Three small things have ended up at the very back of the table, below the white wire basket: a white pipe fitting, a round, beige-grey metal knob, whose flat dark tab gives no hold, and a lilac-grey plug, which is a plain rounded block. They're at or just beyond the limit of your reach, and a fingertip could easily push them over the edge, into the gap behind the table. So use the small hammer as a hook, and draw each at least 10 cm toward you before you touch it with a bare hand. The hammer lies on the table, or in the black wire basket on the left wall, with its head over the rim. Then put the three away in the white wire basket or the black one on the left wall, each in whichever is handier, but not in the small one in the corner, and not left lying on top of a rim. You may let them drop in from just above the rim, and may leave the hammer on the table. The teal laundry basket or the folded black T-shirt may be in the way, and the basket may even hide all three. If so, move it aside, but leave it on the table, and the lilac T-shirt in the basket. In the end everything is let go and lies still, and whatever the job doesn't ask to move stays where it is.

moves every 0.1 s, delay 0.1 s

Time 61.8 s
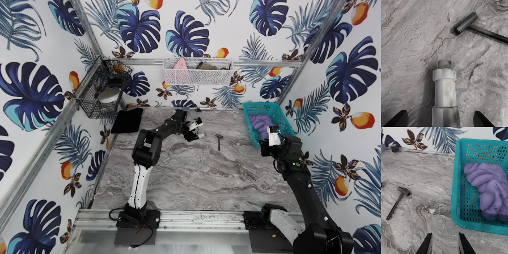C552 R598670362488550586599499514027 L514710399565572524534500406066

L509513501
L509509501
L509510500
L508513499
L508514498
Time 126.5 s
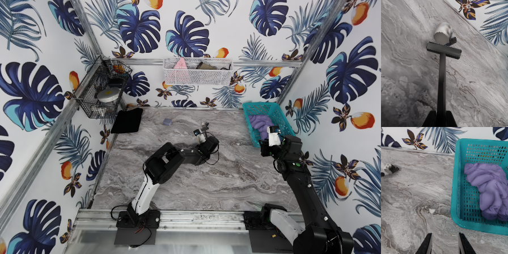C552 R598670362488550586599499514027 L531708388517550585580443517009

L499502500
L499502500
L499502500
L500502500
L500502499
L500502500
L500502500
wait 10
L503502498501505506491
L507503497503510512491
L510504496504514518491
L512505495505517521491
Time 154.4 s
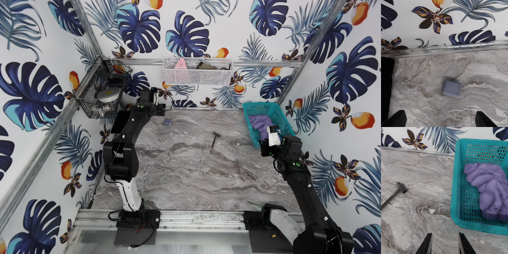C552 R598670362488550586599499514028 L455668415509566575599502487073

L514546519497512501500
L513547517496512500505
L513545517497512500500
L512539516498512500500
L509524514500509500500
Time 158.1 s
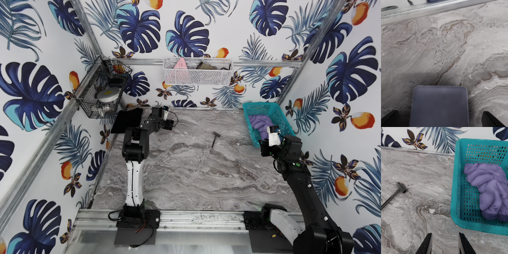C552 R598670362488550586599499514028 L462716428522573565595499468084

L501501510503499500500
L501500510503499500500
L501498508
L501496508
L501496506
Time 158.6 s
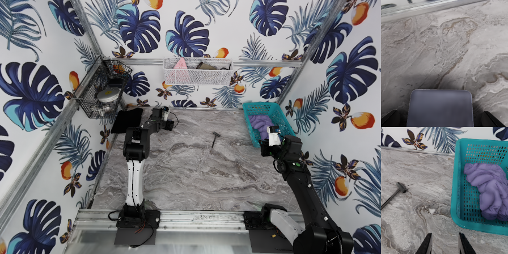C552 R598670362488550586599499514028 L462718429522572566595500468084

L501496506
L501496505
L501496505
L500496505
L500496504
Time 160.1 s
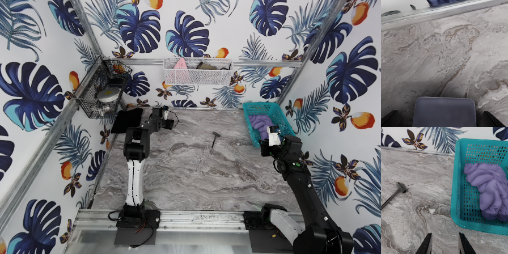C552 R598670362488550586599499514028 L462717431521571567595501469084

L500501499500500500460
L500500499500500500460
L501500499500500500460
L501500499500500500460
L500500499500500500460
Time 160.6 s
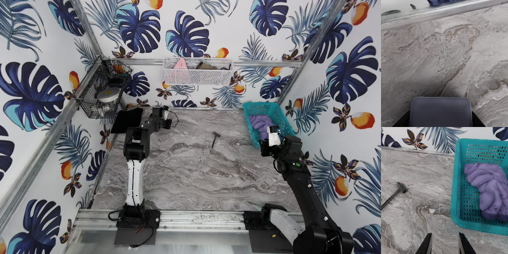C552 R598670362488550586599499514028 L462717431521571567595501469053

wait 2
L499480489
L497460478
L496440470500499500490
L494421471503498500490
L496430485506498500490
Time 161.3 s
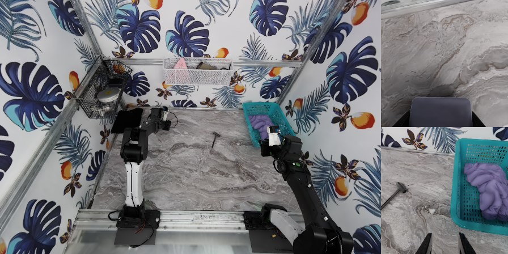C552 R598670362488550586599499514028 L461712424521574564595500470052

L494432486506494500490
L492439483505490500490
L488435479504487500490
L488422478506486500490
L489414479508485500490
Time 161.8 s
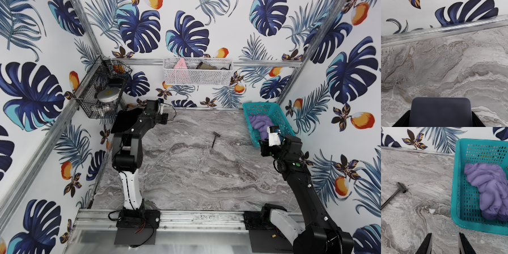C552 R598670362488550586599499514028 L458688419514570570598501479052

L489412480509485500490
L488412480509485500490
L487413479509484500490
L486415477508484501490
L486416475508484501490
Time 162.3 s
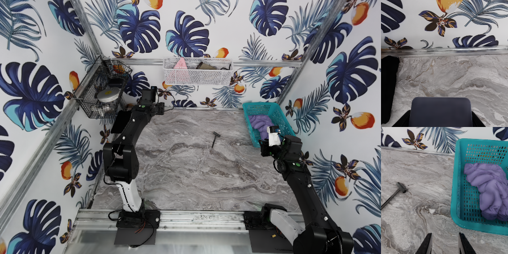C552 R598670362488550586599499514028 L455660413501563577600502496052

L481418473508483501490
L476420471508482500490
L466425468507482500490
L458431467507483501490
L454448469505485501490
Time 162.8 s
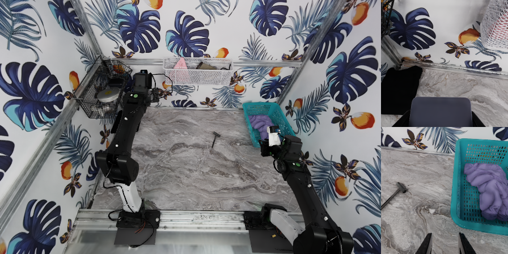C552 R598670362488550586599499514028 L449632407487555582599502515052

L449463472503487501490
L451471475502489501490
L468476480503493501490
L470474481505495501490
L467474482505495501490
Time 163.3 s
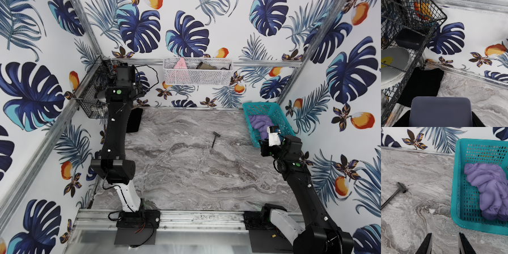C552 R598670362488550586599499514028 L432622402474554580595502530052

L459472480506494501490
L468472481506496502490
L471475483505498502490
L471478484504499502490
L468480484504498501490
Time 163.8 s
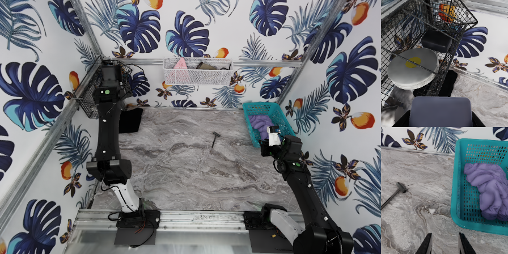C552 R598670362488550586599499514028 L418621399467554578592500539052

L462487486501497501490
L466493489500498500490
L471499493498500500490
L482504498
L486506500497501500490
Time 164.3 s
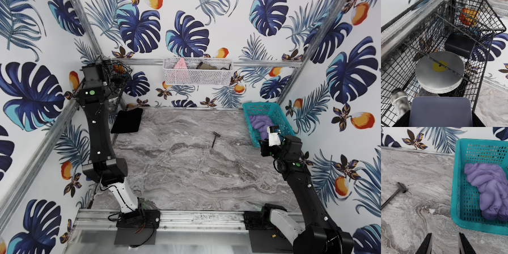C552 R598670362488550586599499514028 L403620394463555575589499545052

L488504500497502501490
L486500498499501501490
L485498497499500501490
L488497497
L491497499
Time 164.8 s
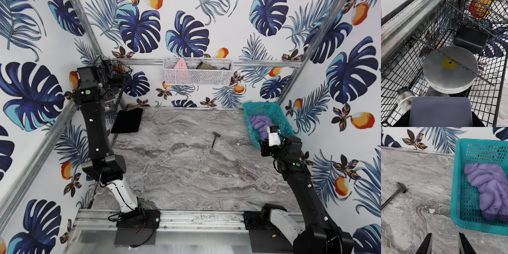C552 R598670362488550586599499514028 L397624395463559572589499546052

L491498499499501501490
L491498499
L490499499
L493499498
L495497498
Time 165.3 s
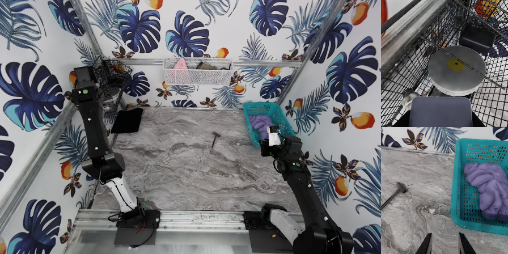C552 R598670362488550586599499514028 L394625394463560571588499547052

L498497499
L498497500
L498497499
L498497499
L498497499
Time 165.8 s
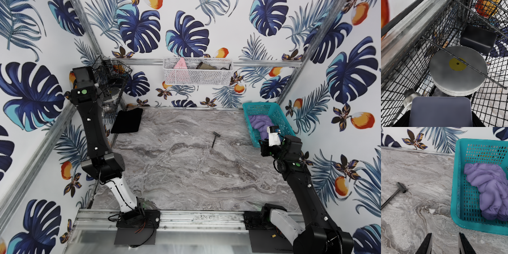C552 R598670362488550586599499514028 L393625394463560571588499547052

L499497500
L499496499
L499496499
L499496500
L500497500
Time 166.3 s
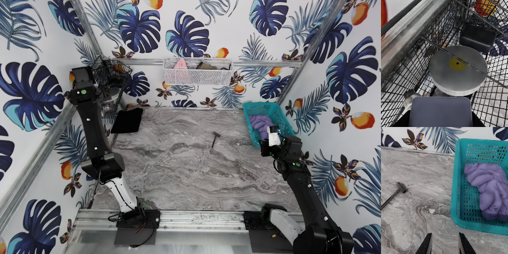C552 R598670362488550586599499514028 L393625394464560571589500545052

L500497500
L500497500
L500497500
L500497499
L500497499
L500497499
L501498499
L500498499
L501498499
L501498499
hold
L501498499
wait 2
L501498499500499500526
L501499499500499500526
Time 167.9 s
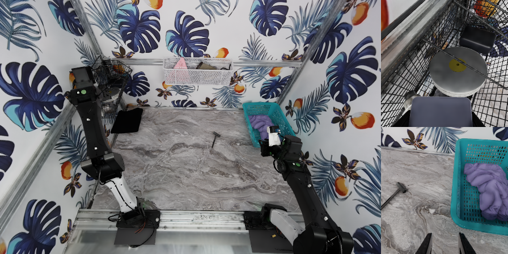C552 R598670362488550586599499514028 L393625395464560572589500545054

L500499499500500500522
L500502498
L500503499
L500503499
L516488498502503501500
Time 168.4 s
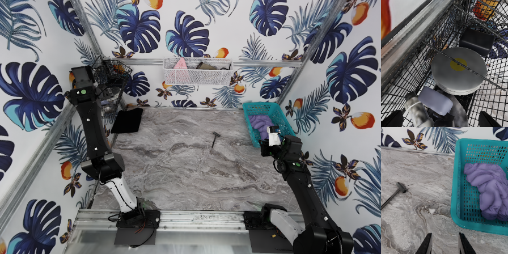C552 R598670362488550586599499514028 L393624395463558572589500545077

L532474497507506504500
L542469495508506504500
L549468494509506504500
L542473497509503504500
L538491498504499501509
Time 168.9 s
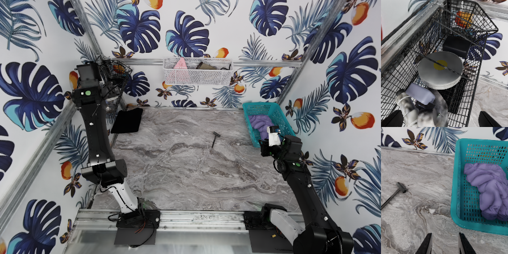C552 R598670362488550586599499514028 L406614391466552579592500539077

L536505500500496499509
L534510500497494498505
L523511499497494498500
L517510496497494499507
L514509495497494499507
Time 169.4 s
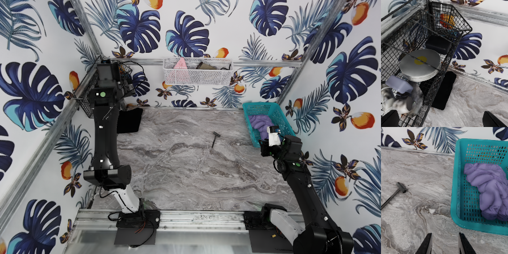C552 R598670362488550586599499514028 L421613391466550579592500540087

L515509494497494499500
L516509495497496499500
L512508495497496499500
L509507495497496499500
L509506496498497499500
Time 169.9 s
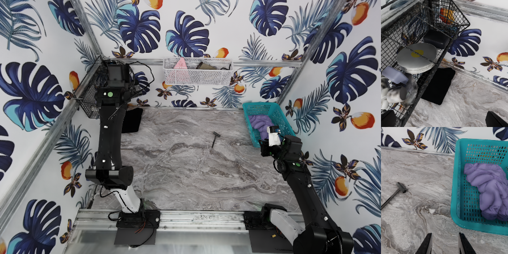C552 R598670362488550586599499514028 L427614389463552577590500543092

L509505497498497500500
L509506498498498500500
L508506498
L506505499
L503504499
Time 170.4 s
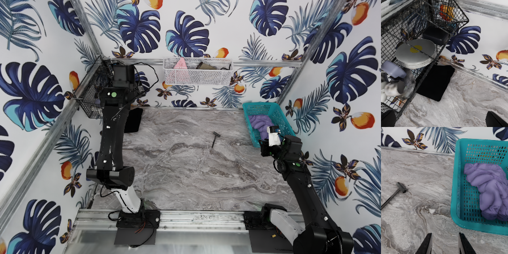C552 R598670362488550586599499514028 L430615388462553576589500545092

L502504500
L502504500
L502504500
L502504501
L502504501
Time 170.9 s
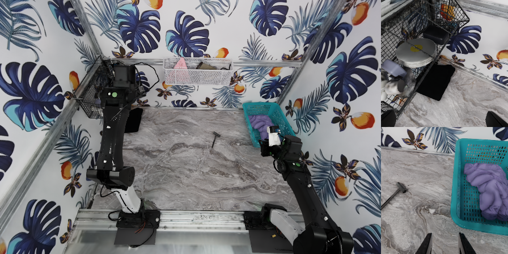C552 R598670362488550586599499514028 L431615388461553575589500546092

L501504501
L501503501
L500503501
L500503501
L500502502
L500502502
L500502502
L500502502
L500502502
L500502502
L500502502
L500502501
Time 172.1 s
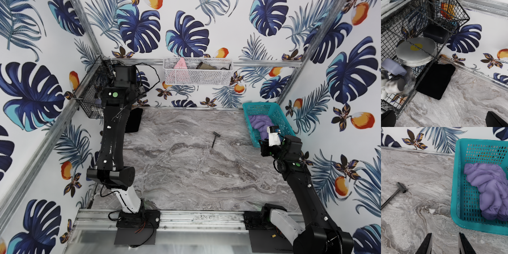C552 R598670362488550586599499514028 L431615388461554575589500546092

hold
hold
hold
hold
hold
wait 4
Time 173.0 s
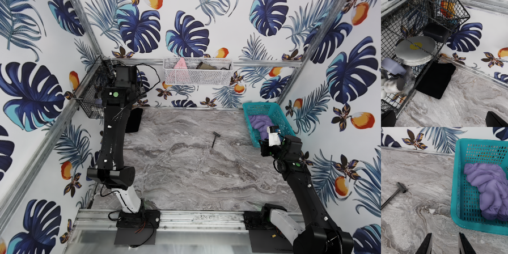C552 R598670362488550586599499514028 L431616388461554574589501546092

L500498500
L500498500
L500498500
L500498500
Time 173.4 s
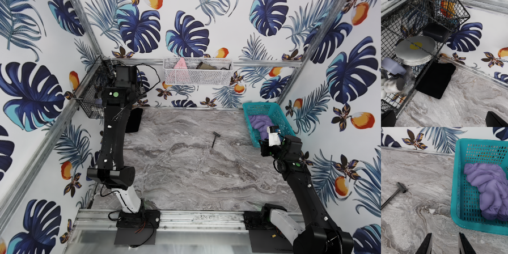C552 R598670362488550586599499514028 L431616388461554574589501546092

done
